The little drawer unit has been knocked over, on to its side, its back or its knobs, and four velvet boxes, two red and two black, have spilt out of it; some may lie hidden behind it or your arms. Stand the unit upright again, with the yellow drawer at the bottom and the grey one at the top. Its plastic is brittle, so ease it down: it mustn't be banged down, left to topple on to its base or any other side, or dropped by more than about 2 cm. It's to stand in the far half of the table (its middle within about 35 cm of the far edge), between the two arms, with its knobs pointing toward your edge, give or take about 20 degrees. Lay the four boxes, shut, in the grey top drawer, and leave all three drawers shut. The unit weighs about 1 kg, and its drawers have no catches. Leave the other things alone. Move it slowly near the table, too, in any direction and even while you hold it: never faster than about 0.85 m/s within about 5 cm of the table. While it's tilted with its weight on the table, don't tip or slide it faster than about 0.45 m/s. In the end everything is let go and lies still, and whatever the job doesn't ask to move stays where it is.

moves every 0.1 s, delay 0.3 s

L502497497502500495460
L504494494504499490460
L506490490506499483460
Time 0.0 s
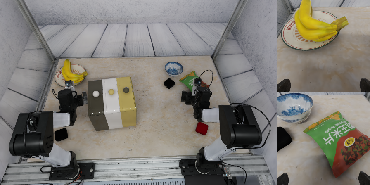C555 R582699388512552585599491491096 L416700382481547586598508518095

L508484489509499479478
L508480489510499475488
L509480489510499474500
L510479489510500473500
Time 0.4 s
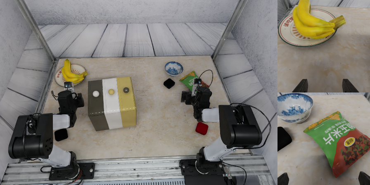C555 R582699388512552585599491491096 L417700379485547587598499518042

L510479489510500472500
L510479489510501472500
L510478489510501472500
L511477488509502472500
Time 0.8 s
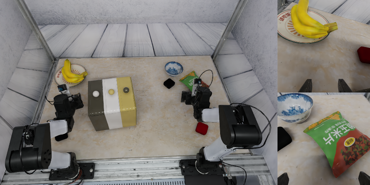C555 R582699388512552585599491491096 L420695375495541591594471518035

L511476488509503472500
L512476487508503472500
L512478487507504472500
L513478486506505472500
